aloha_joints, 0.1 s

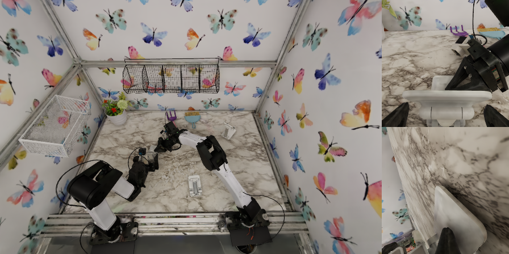R joints 37 151 120 -25 -45 47, 414 142 18, -9 81 -58, 1 -58 -81, 0. L joints -32 102 17 67 -21 -7, 346 164 78, 95 -15 -28, -16 -99 0, 85. Camera -127 -23 875, 64 -6 -77, -9 -100 0
[-0.552, 1.782, 0.291, 1.176, -0.368, -0.130, 0.91, 0.638, 2.643, 2.093, -0.433, -0.778, 0.814, 0.00]

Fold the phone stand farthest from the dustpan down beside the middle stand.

[-0.552, 1.779, 0.293, 1.159, -0.363, -0.134, 0.92, 0.632, 2.669, 2.086, -0.463, -0.712, 0.815, 0.00]
